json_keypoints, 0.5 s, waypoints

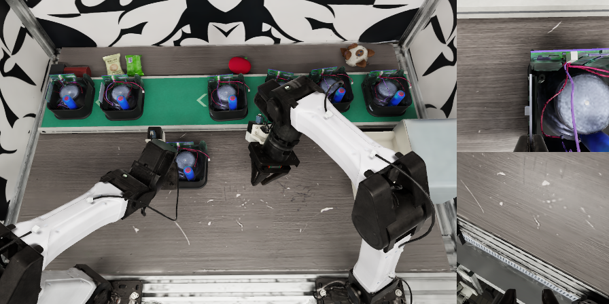R 239 -76 145, -40 34 -85, 17 -89 -43, 17. L 304 165 64, 55 -1 -84, -2 -100 0, 1. Camera -17 -20 881, 41 2 -91, -1 -100 -2
{"right": {"points": [287.0, -117.0, 247.5, 236.3, -59.7, 153.2, 242.4, -92.5, 137.3]}, "left": {"points": [237.8, 166.3, 163.9, 303.3, 154.1, 63.6, 303.8, 175.0, 63.5]}}

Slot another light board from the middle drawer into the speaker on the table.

{"right": {"points": [287.2, -116.9, 247.5, 236.3, -59.6, 153.3, 242.4, -92.6, 137.2]}, "left": {"points": [236.4, 167.4, 162.9, 299.9, 146.9, 61.4, 301.1, 184.2, 61.5]}}
